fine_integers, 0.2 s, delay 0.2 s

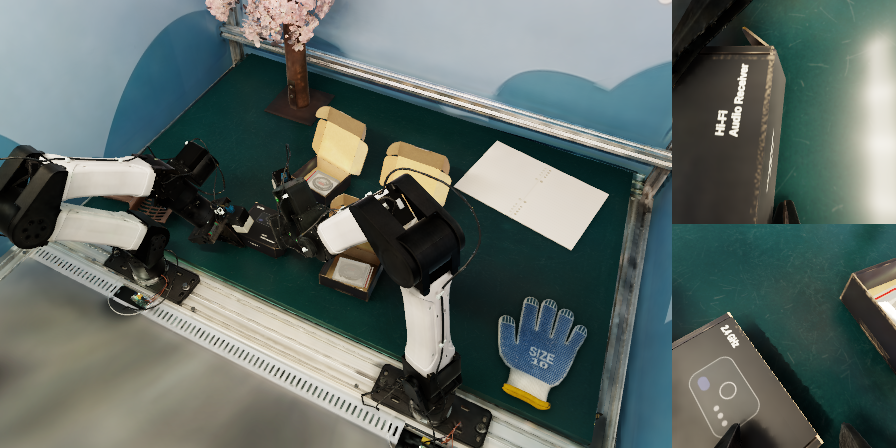R 221 101 52, 50 60 -62, 79 -61 4, 55. L 138 182 18, 16 -63 -76, -99 -8 -14, 0. Camera -366 -309 899, 57 29 -77, 45 -89 0
22061,10084,5165,-22838,-11492,-11291,5489,13830,18194,1761,19014,-18414,8402,0

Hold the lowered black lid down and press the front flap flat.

21827,9516,4510,-23192,-11882,-10866,5510,14311,17936,2237,18789,-18534,8814,0
